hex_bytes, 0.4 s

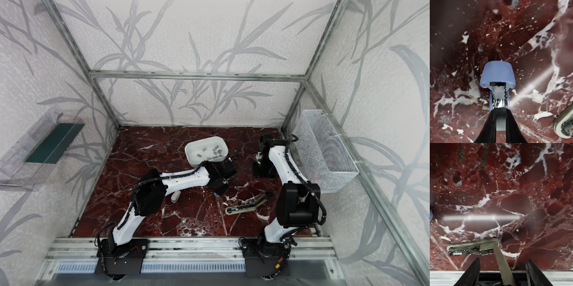R 239 765 407, 0 100 -2, 100 0 0, 50. L 46 857 390, 17 97 19, 74 0 -67, 12. Camera 901, 2 78 63, 100 -3 0

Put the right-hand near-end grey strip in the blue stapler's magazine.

8008008008008008007547CF80884D800800800EBE
